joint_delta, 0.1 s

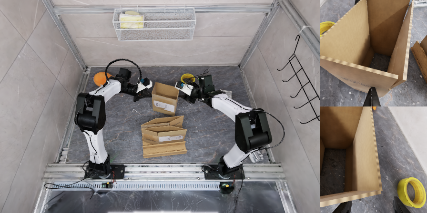R joints 17 95 60 -7 -25 -48, 410 -107 144, 52 59 -61, 85 -37 37, 56. L joints -12 115 83 -38 57 65, 394 78 131, 1 -86 -51, -100 -3 2, 0. Camera -150 13 922, 51 1 -86, 0 -100 -1

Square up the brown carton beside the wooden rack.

R480476530427463462501 L511493542470495480500
